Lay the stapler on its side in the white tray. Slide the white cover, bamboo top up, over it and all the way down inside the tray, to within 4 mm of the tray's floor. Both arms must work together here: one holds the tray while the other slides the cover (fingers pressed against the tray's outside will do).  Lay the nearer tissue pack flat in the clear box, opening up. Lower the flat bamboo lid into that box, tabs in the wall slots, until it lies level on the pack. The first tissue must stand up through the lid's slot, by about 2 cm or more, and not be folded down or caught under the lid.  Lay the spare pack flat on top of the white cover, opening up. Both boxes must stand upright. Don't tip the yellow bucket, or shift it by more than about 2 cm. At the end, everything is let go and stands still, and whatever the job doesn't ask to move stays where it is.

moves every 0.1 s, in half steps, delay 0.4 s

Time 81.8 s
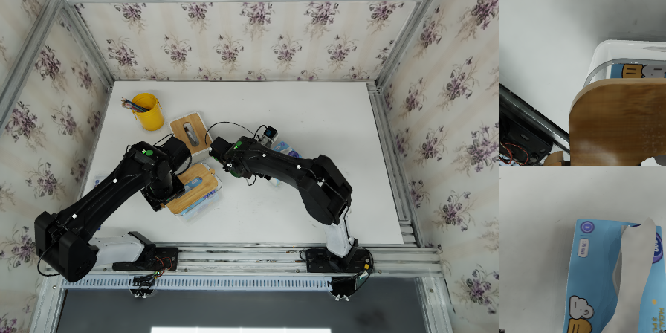C563 R509715373548573549571500430088 L439715328486599501576510564049

R526506486494506487500 L499496506507502495490
R524508486494504487500 L499496506507502495490
R523506489494502487500 L499496506507502495490
R519504491495502491500 L499496506507502495490
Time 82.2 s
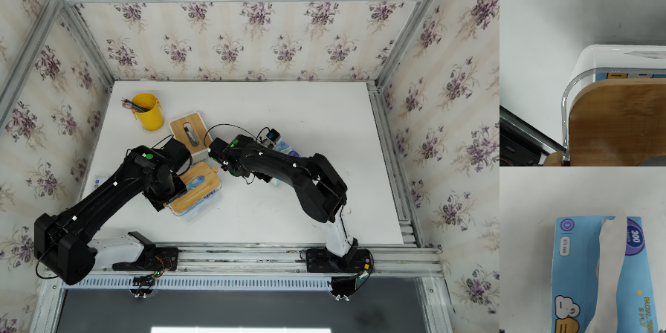C563 R510715372551573545567500425088 L441716330488599504577507564049

R514502496497500492500 L501494506508502497490
R510502499 L501494504506502497490
R506502501 L501492504506502497490
R504502501 L501492506506500497490
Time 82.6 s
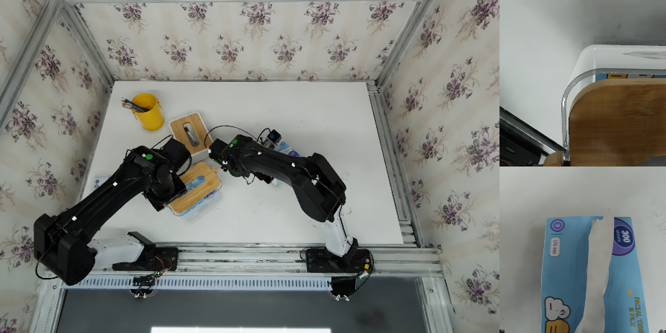C563 R512716370554573542565496424088 L440717330488599505577506563049

L503494506
L503496506
L503496506
L503496506
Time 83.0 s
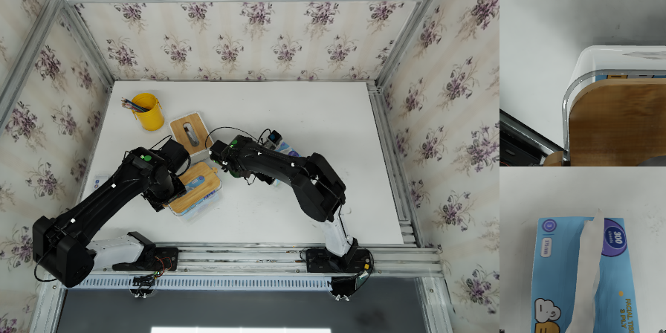C563 R513716370555572541565494424088 L440716330489599506578505563049

L503496506
R505522509500496500500 L502500502
R512546516500494500500 L502502498502502500490
R511560519500492502500 L502510498
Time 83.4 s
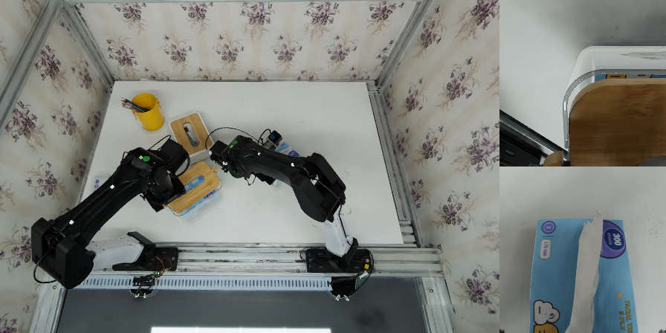C563 R514716370556572542565493424088 L440716330490599506578504563049

R505556523503494506500 L500518498
R493548523505494507500 L499526496
R486546518507496507500 L500526498
R488548514503498508500 L500526498
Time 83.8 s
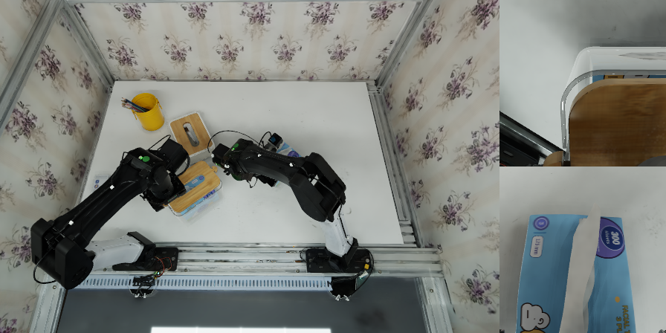C563 R517723369557571541566489426088 L440716330490599507578503563049

R491552509 L497530496
R494548501495500505500 L497528494
R492532503497500507500 L497528494
R490514503499500508500 L497530494495500505490
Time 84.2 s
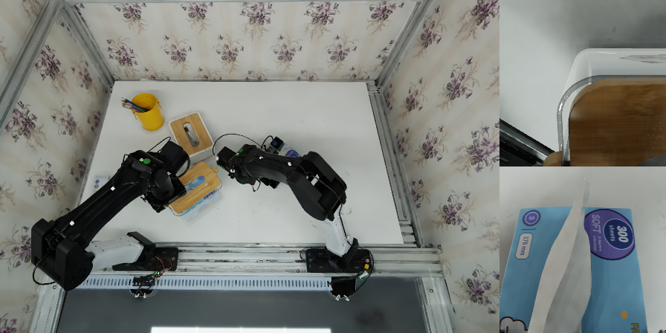C563 R516728372555570546568494427088 L441718330491599508578502563049

R490510503499500508500 L497528494495500505490
R492508501499500506500 L497528494495500505490
R494506501497500507500 L497528494495500505490
R494506501497500507500 L497528494495500505490
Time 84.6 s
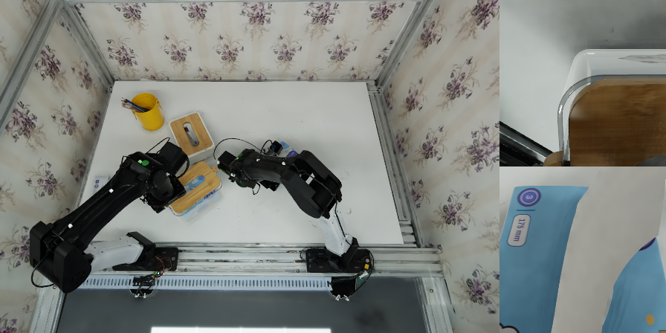C563 R517734372556570545568492427088 L441718331492599509578501563049

R494506501497500505500 L497528494495500505490
R496506501 L497528494495500505490
R496504501 L497528494495500505490
L497528494495500505490
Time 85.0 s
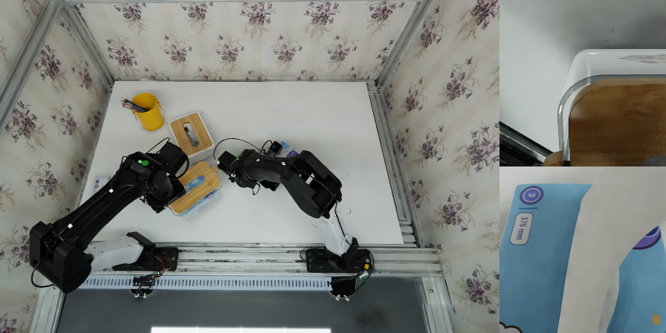C563 R516734372555570545568493427088 L441718331492599510578501563049

L497528494495500505490
L497528494495500505490
L497528494495500505490
L497528494495500505490
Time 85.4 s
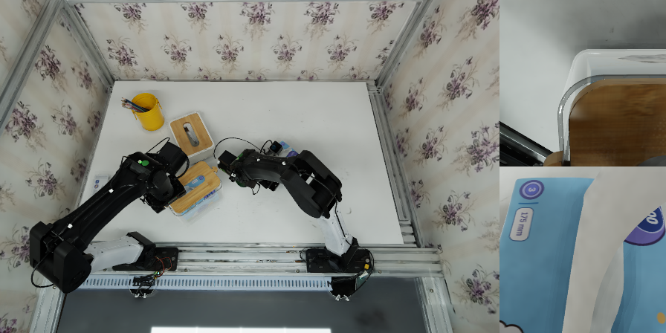C563 R516735372554571544568493427088 L441718331492599510578501563049

L497528494495500505490
L497528494495500505490
L497528494495500505490
L497528494495500505490
L497520494495500505490
L499512494495500505490
L499502494495500505490
L499494494495500505490
L499494494495500505490
L499494496
L499496496
L499498496
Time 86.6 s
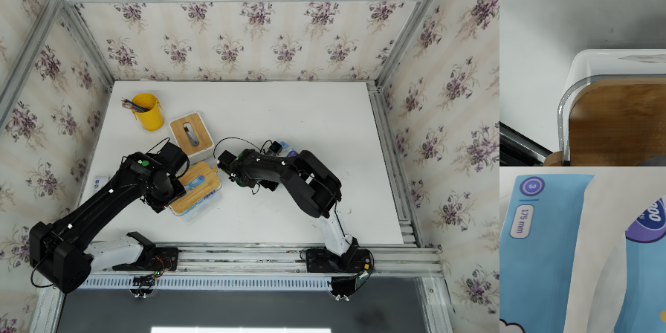C563 R516735372554572544568493427088 L441718330491599510578501563049

hold
hold
hold
hold
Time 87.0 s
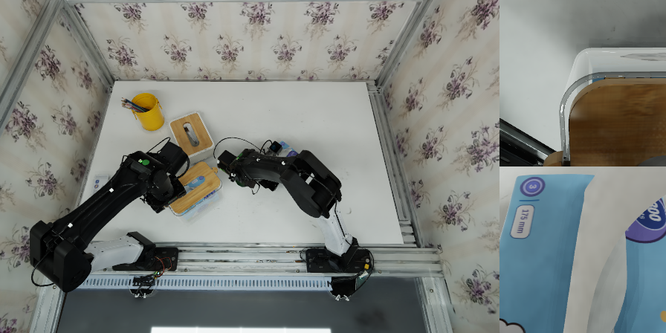C563 R516735372554572544568493427088 L440718330491599509578502562049

hold
hold
hold
hold
